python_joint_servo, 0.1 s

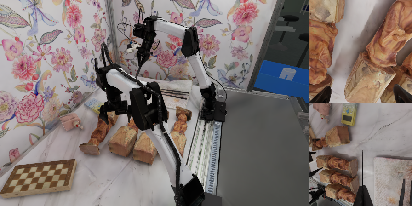R joints -10 121 130 -92 -30 -2, 423 -295 234, 20 47 -86, -6 -87 -49, 2. L joints -31 135 133 -89 0 32, 384 72 120, -1 2 -100, -90 -44 0, 95. Camera 11 595 675, 28 -75 -59, -94 -34 -1
right.servo_j([-0.179, 2.104, 2.274, -1.605, -0.524, -0.028])
right.gripper.move(0.002)
left.servo_j([-0.546, 2.359, 2.314, -1.548, -0.002, 0.563])
left.gripper.move(0.095)

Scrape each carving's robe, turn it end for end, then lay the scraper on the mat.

right.servo_j([-0.152, 2.086, 2.241, -1.574, -0.526, -0.001])
right.gripper.move(0.000)
left.servo_j([-0.486, 2.345, 2.333, -1.559, 0.012, 0.361])
